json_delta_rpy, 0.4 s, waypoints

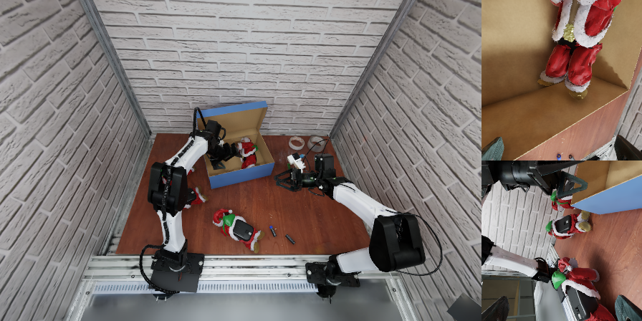R 291 -71 216, 5 96 -26, 30 -26 -92, 92. L 417 134 158, 22 -55 -81, 29 -75 59, 93. Camera -135 83 886, 61 1 -79, 7 -100 4

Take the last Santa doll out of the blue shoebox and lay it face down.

{"right": {"position": {"x": 22.4, "y": -15.8, "z": 19.4}, "rotation": {"roll": 11.7, "pitch": 4.8, "yaw": -3.3}, "grip": 0.99}, "left": {"position": {"x": 41.0, "y": -27.8, "z": -32.5}, "rotation": {"roll": -0.3, "pitch": -12.9, "yaw": -6.5}}}
